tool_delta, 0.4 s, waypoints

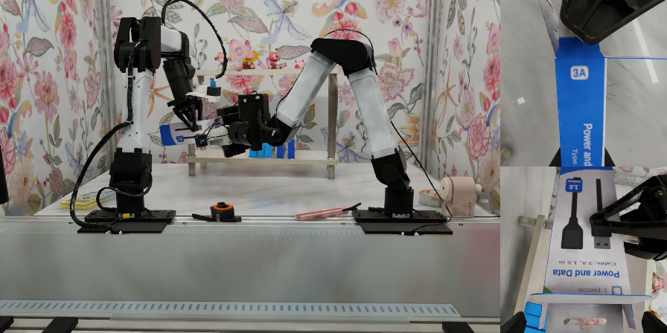R -79 151 1345, -47 5 88, -15 -99 -3, 88. L -159 146 1384, 32 94 -11, -40 3 -91, 21. Camera 333, 0 19 98, 100 1 0

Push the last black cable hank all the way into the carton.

R500501500500500500501 L498503499499498498498
